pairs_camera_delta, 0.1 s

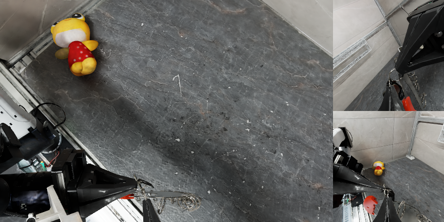R -23 134 363, -30 -84 46, 95 -30 8, 1. L -58 107 386, 100 -6 7, 4 96 28, 2. Camera 750, 0 -26 -97

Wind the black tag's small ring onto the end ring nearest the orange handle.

R: position x=+9 y=-8 z=-4 rotation rx=+1.5 ry=+0.2 rz=+3.0 grip=-1 | L: position x=+0 y=+2 z=-9 rotation rx=-0.9 ry=+1.0 rz=+1.3 grip=-2
